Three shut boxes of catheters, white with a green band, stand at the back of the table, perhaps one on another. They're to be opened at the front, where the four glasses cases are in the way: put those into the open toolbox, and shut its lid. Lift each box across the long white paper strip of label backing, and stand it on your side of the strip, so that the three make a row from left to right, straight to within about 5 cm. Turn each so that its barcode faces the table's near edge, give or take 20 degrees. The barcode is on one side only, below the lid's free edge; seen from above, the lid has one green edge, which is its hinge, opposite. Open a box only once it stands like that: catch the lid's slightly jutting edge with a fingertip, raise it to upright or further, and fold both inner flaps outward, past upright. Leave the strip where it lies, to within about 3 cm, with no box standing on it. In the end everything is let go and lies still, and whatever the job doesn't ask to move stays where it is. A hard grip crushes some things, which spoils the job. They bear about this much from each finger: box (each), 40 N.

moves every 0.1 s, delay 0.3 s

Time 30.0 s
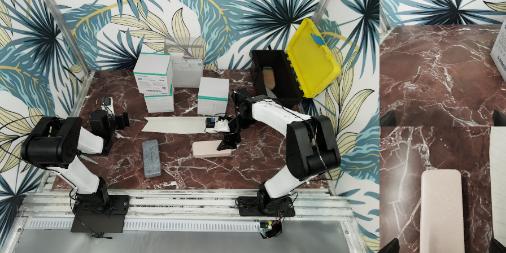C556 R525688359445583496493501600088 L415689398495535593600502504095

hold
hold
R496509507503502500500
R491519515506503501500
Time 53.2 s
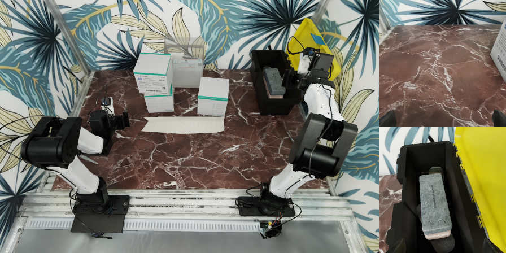C556 R606650407514549586599501483077 L415689398495535593600502504095

R543478485526502484500
R537490492519502488500
R525494498512501491500
R516496499509500494500
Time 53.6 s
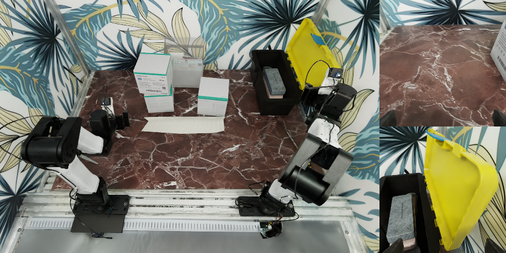C556 R622647395527521594596496473080 L415689398495535593600502504095

R509497498506500495500
R507499497504501497500
R504498496503501498500
R500496497502500498500
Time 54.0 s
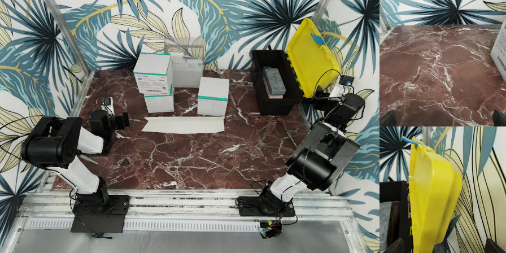C556 R633649394531511594595494470080 L415689398495535593600502504095

R499495497502500498500
R498494497502500497500
R498495497502500498500
R498495497502500497500
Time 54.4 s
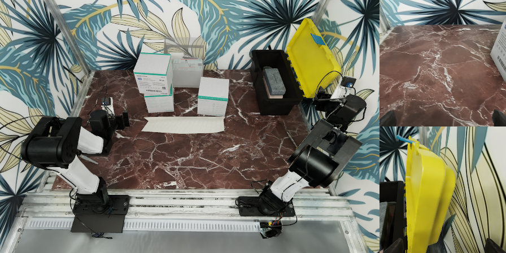C556 R634650394532511594595494469080 L415689398495535593600502504095

R498495497502500498500
R498496497
R498497498
R499496498
R499495499
R499496499
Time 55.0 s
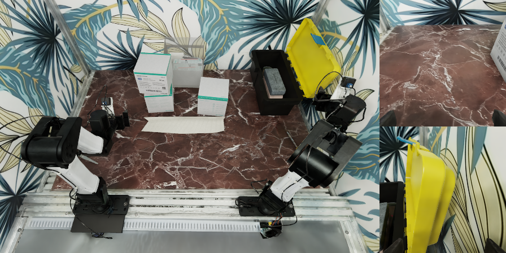C556 R634650394532510594595493469080 L415689398495535593600502504095

hold
hold
hold
hold
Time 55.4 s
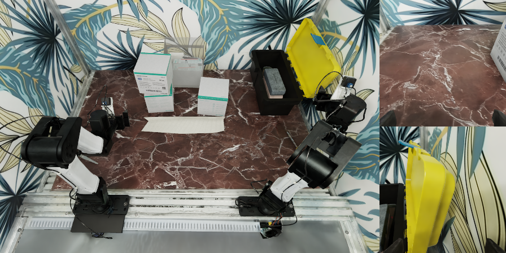C556 R634648393532508594595493469080 L415689398495535593600502504095

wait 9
R502501504501501499500
R504501508501503499500
R505504515501503499500
R505507521500504499500
R504506528
R505498532501502497500
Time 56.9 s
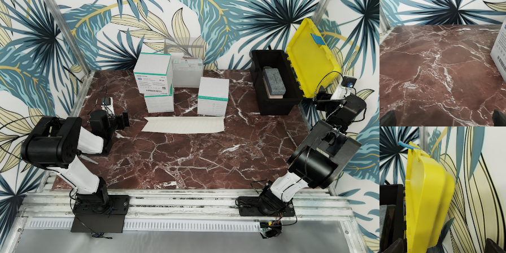C556 R634649394533508594594492468080 L415689398495535593600502504095

R507491533502502495500
R507490534501502494500
R505489533500501488500
R504490533499500483500
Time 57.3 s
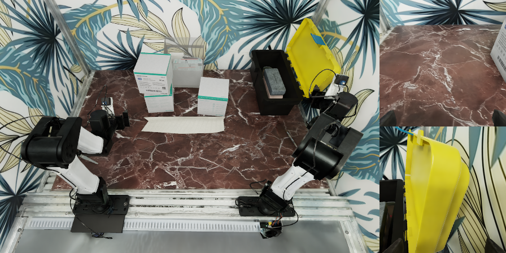C556 R634653401533511594595493468080 L415689398495535593600502504095

R502492525497498470500
R500491518495497458500
R488488511497492452500
R476484509499488450500
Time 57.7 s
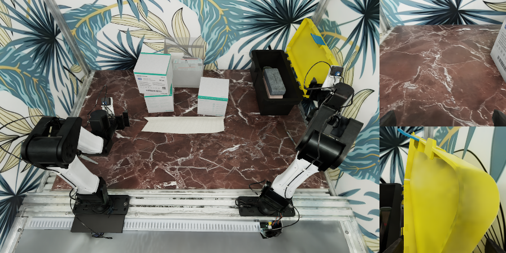C556 R634652410532510594594484470080 L415689398495535593600502504095

R462486506501479454500
R451489505501472458500
R443495504499471465500
R440502503496473471500
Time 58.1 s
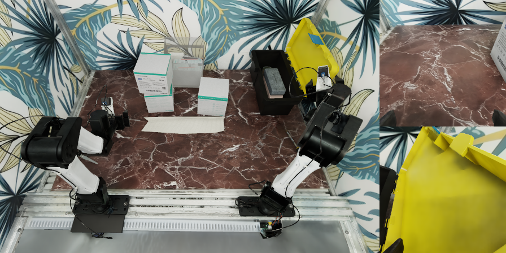C556 R633652412530505595582448477080 L415689398495535593600502504095

R438510502493478476500
R437517502491483478500
R444526502489487478500
R455533501489491477500
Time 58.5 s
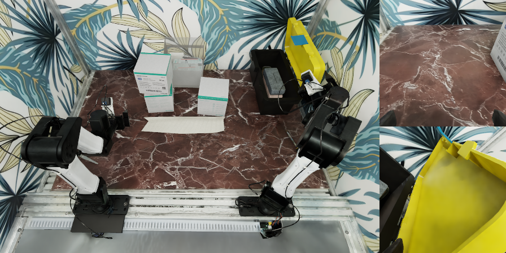C556 R620651412508501600562422496080 L415689398495535593600502504095

R468532500490494478500
R476530500492496479500
R481521491495497484500
R483514483498496488500
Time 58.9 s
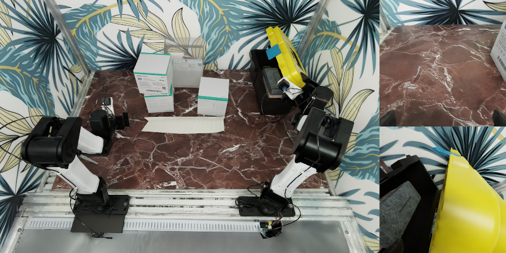C556 R602659413494511599545412512080 L415689398495535593600502504095

R489504474500497493500
R492504469499497497500
R496502470
R500501472
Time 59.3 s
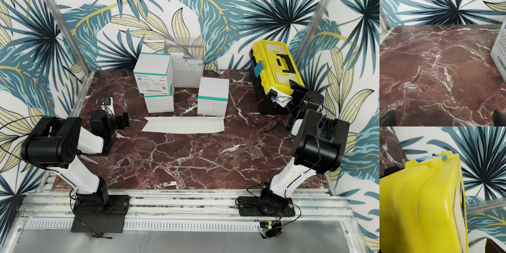C556 R597665408493517598533407518080 L415689398495535593600502504095

R501500480500500500500
R502501485500501500500
R500501492
R501501496
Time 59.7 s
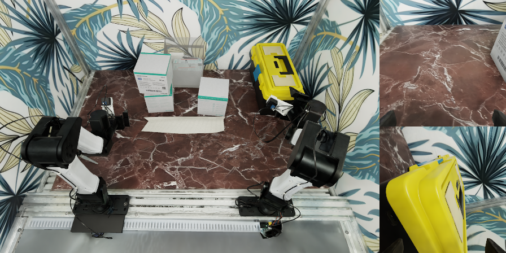C556 R596665399493517598533407518080 L415689398495535593600502504095

hold
hold
hold
R491514493489498505500 L511497499501506513500
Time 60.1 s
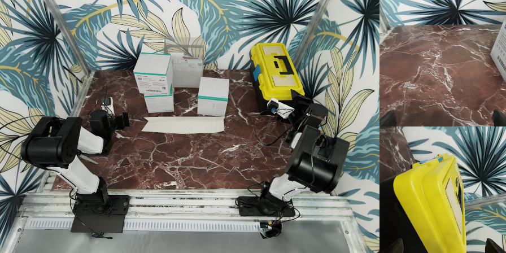C556 R596665397494516598533407517080 L415689398495535593600502504095

R481527487478497510500 L523494498502513525500
R469523484472495511500 L545492496503522538496
R461514486471493511500 L561491494505528545500
R457505493472491509495 L571489494509531548487
R458503495472492507495 L572488495512532548490
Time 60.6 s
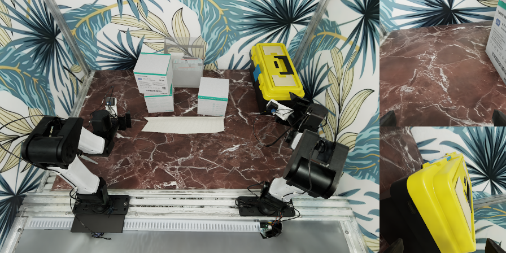C556 R594668394492525596537411527080 L420689398499535594599513496094

R458509498470491506490 L573490497515533547485
R458513499469491506490 L574492501516533546490
R459519501466489505490 L577493508519534545484
R460525502462488504491 L579493511521535544489
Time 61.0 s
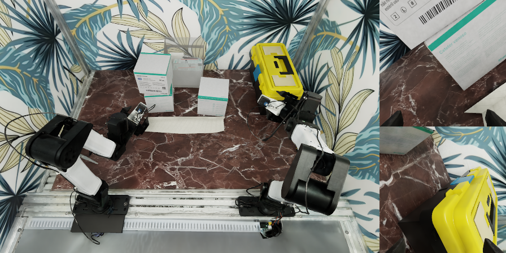C556 R580665394479544587540422549075 L444687395520532593577554465079

R460529506460487503490 L579497519521533540488
R459530509460486501494 L579500523521532537493
R464531513465487500500 L569502530516525529500
R469529515471488499500 L558505532512518522500
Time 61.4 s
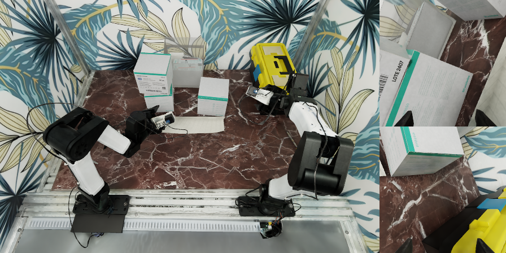C556 R566667399464568564534446577058 L473686397543528586526587458059

R478522516481491499500 L540502529507510512500
R484515517489494499500 L528501524504505505500
R490509508494496499500 L515503512501502502500
R494506502496497499500 L508505505
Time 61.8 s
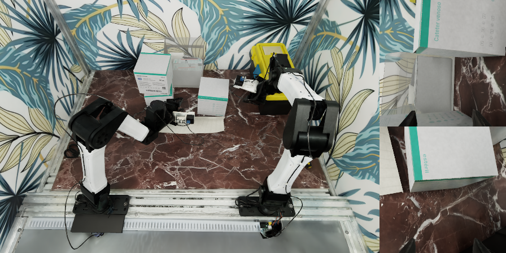C556 R556674409456581539524469592056 L493684409554524580500596471055

R496505498496498499500 L505507500
R496505498496498499500 L504507500498501502500
R496504499497498499500 L504507500
R496505500497498499500 L504507500
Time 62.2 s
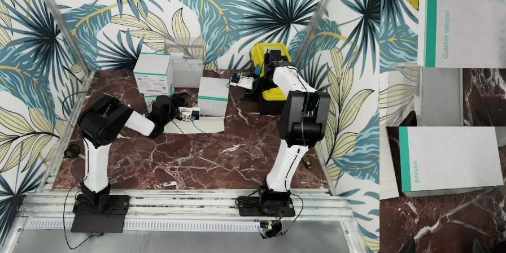C556 R554675411456582536522471593056 L495683412555523581499596473055

R496505499497499499500 L504505500
R498504499 L503504499
R499502499 L502502499
hold
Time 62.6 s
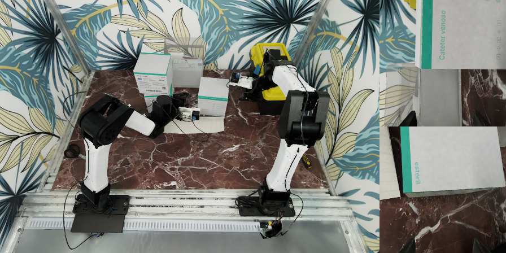C556 R554675412456583534521473594056 L496684412555524580498596472055

hold
hold
hold
hold
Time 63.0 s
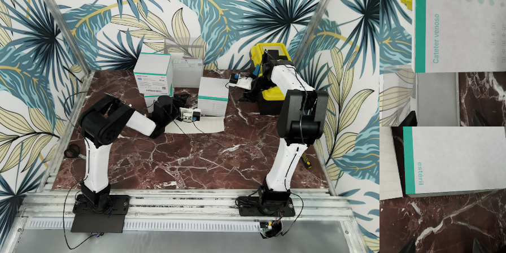C556 R553676411456584533521474594056 L496685412555525580497596471055

R495509502493497500500 L501502503500500501500
R491519504485495499500 L502505507500501503500
R486527509484494499500 L510511519
R485532506484495499500 L518516528
R489527501488497499500 L517518531500500501500
R492519502492498500500 L511517527500500500500
R496512502495499500500 L502512520
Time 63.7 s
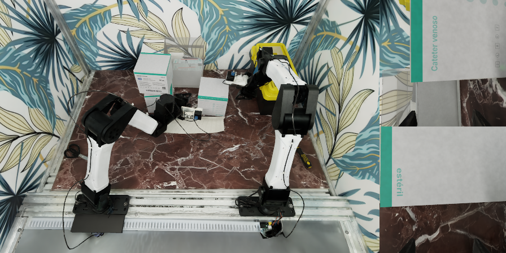C556 R550681417455586523517483597056 L499686415555525579496596472055

R498509503496500500500 L498507516500499500500
R494506502 L497503512500497500500
R490503502498501500500 L500502508500496500500
R486501500499501501500 L505501504500498500500
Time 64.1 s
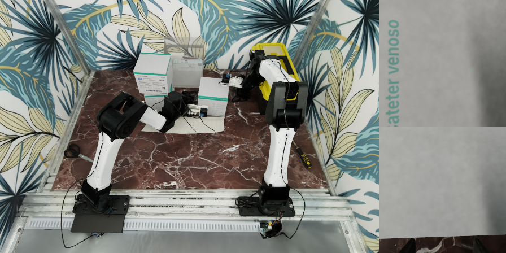C556 R548688419455588516514490598056 L505692422556526579495596472055

R484500499499501502500 L509501501500500500500
R481497499499500505500 L516499494500504499500
R478495499500498508500 L523497488500508498500
R468491498501496512500 L533494479500513496500
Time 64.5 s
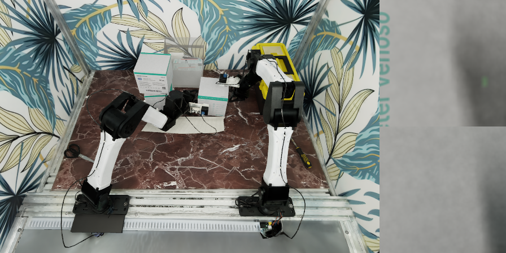C556 R544689420455588514513490599056 L507692425556525579495596473055

R457487497501493516500 L545491471501519495500
R451485496502491517500 L553488465501521494500
R445483494502490517500 L560485460502523494500
R445483494502490517500 L559485460502523494500
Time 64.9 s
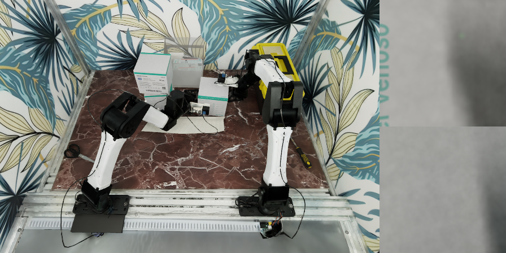C556 R543689420455588515514491599056 L507691425556524579496596473055

R446483494502490517500 L558485460502523494500
R446483494502490517500 L558485460502523494500
R446483494502490517500 L558485460502523494500
R446483494502490517500 L558485460502523494500
R446483494502490517500 L558485460502523494500
R446483494502490517500 L558485460502523494500
R446483494502490517500 L558485460502523494500
R446474487499490518500 L558479459501523495500
R447465481495490518500 L557472459499523496500
R447446485499493518500 L559453453500526496500
R447430490504494518500 L559435447501528496500
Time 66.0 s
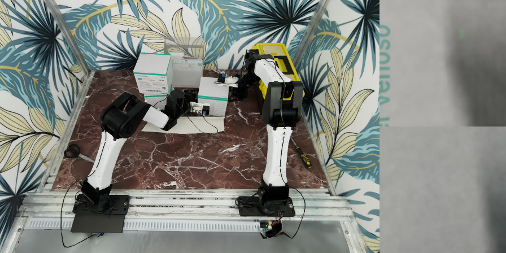C556 R544689420456588515514491599056 L507691425556524580496596473055

R451428484510500519500 L561423430505535494500
R456426479517506519500 L565417414510542490500
R462434463518514519500 L566434397510550490500
R467442457518519518500 L566451386508556490500
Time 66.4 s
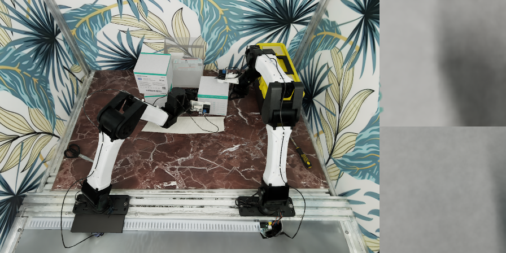C556 R544683418457589512517495598056 L507688424555529578494595469055

R469452458518524518500 L562465382506560491500
R471457461519527518500 L556474380504562492500
R473457467520529518500 L552478381503562493500
R475454473523531518500 L547479381502561493500
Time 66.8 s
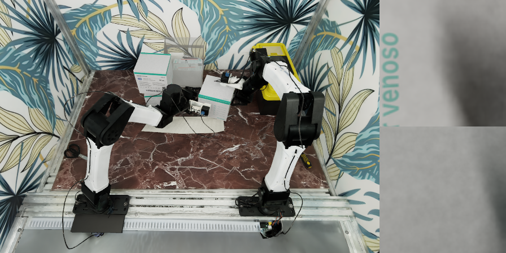C556 R545673395462590523539493592056 L511677409571527565489596472055

R478454480524533518500 L543479384502560493500
R480456483524536518500 L538482385501559493500
R482457488524538519500 L534484387500558494500
R483459490523541520500 L529486388499557494500
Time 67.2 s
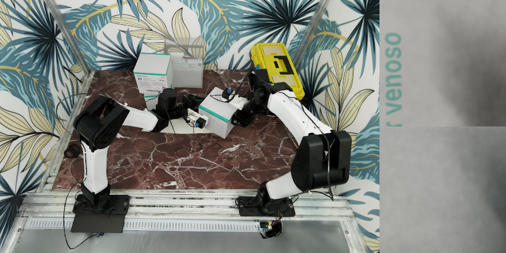C556 R544673373472591531561492579056 L515677396586526543483595475055

R481462493523541522500 L527487390500555494500
R479464495524542524500 L525486394501554492500
R472476503525536526500 L524495402502550491500
R466486509525530527500 L523505410502546490500
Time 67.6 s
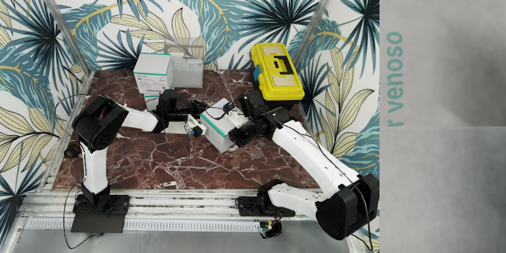C556 R542671354483590540580489559056 L519676383595525518479596480055

R464498517522520526500 L521521421501539492500
R462503523520512524500 L518528431499532493500
R468505524517506520500 L513525444498524496500
R475506520513502515500 L509522454497518498500
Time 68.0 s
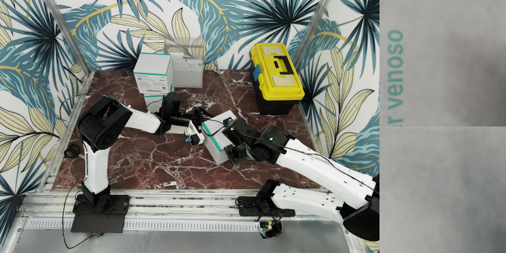C556 R539678339492589545590488541056 L523682372597524496476596487055

R483501514510501510500 L506511468498513498500
R491500507506501507500 L503505481500507498500
R497501501503501504500 L499505492499503500500
R506506494500502501500 L495505503500499501500
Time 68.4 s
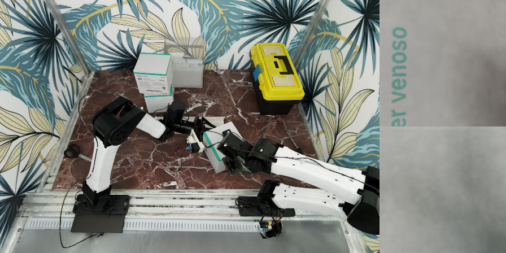C556 R540688336494590543591487539056 L525691370597525493475596489055

R503504494501501502500 L493504505499500500500
R501503494503501503500 L492502507499501500500
R501502496503501503500 L493502505
R503503499503502502500 L494501504
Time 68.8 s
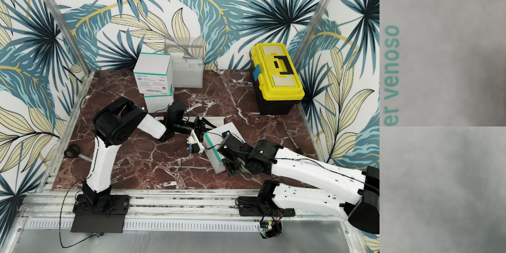C556 R540688335493590543591488540056 L525691370597524493475596490055

R506503502503504501500 L494502502
R506504502502503500500 L495503501
R506504502502503500500 L495503501
R506504502502503500500 L495503502
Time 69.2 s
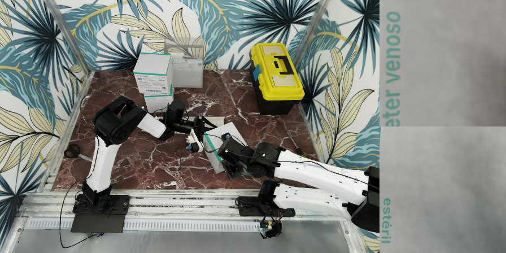C556 R538687334489590543590490542056 L525691371597523492476597491055

R505502503502503500500 L495503502
R502500503502502500500 L496503501
R501500503 L498502500
hold
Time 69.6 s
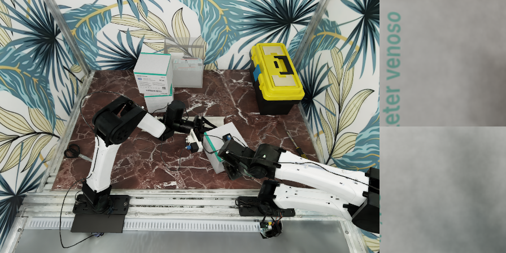C556 R540689333490589544591490541056 L524691371597524491476596490055

hold
hold
hold
hold
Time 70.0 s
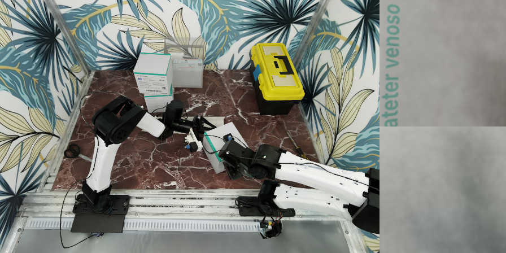C556 R540689334491589545591489540056 L523691371597524491475596489055

hold
hold
R511500493496493493500 L491504504497493504500
R523500487492485486500 L483507509494487508500
